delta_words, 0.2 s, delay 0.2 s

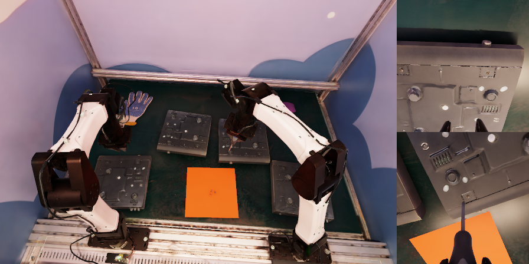R 148 677 422, -5 100 8, 90 8 -43, 26. L -270 710 390, 0 100 -3, 100 0 5, 21. Camera 851, 1 84 55, 100 -2 0

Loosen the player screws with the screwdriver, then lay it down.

R right 6 down 9 tipaway 0 close 26 L close 1
